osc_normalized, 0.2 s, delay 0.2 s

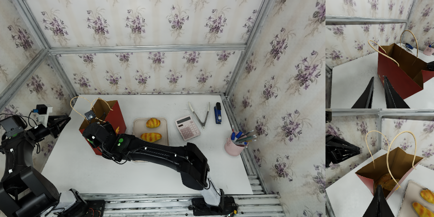R 271 219 276, 74 56 -37, 60 -80 0, 0. L 326 370 279, 78 -60 -21, -60 -80 3, 18. Camera -136 -67 862, 66 -1 -75, -2 -100 0

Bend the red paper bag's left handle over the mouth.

[0.000, 0.001, 0.002, 0.000, 0.000, 0.000, 0.99, 0.001, -0.004, -0.002, -0.004, -0.001, 0.002, 0.62]
